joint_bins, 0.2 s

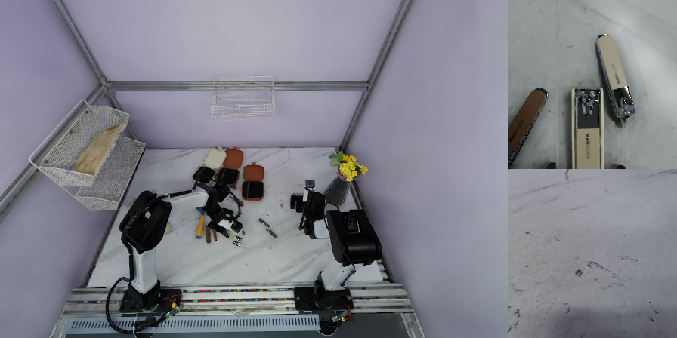R joints 3 97 26 44 5 0, 401 -296 46, 88 -5 -47, -3 -100 3, 94. L joints -33 115 74 -51 29 92, 244 42 15, -30 -40 -87, -81 58 2, 36. Camera -119 -56 883, 63 -1 -78, -1 -100 0

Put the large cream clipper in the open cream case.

128 128 128 128 128 128 253 128 128 128 128 128 128 94
